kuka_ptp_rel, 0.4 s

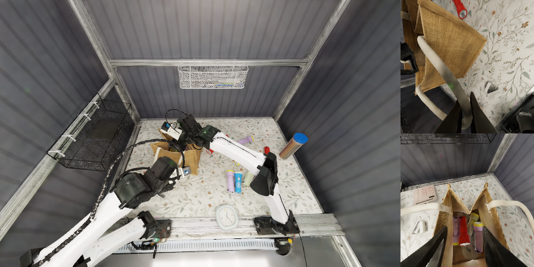R joints 52 128 127 -39 -10 -16, 351 197 244, 32 71 -62, 94 -34 9, 56. L joints -45 51 57 -66 -20 36, 188 202 216, 57 -8 -82, -80 -28 -53, 10. Camera -51 61 796, 63 -1 -78, -2 -100 0

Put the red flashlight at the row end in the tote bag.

R: PTP_REL {A1 -3.19, A2 -1.18, A3 6.52, A4 -10.18, A5 1.22, A6 12.36}
R: GRIP(57.4)
L: GRIP(0.0)
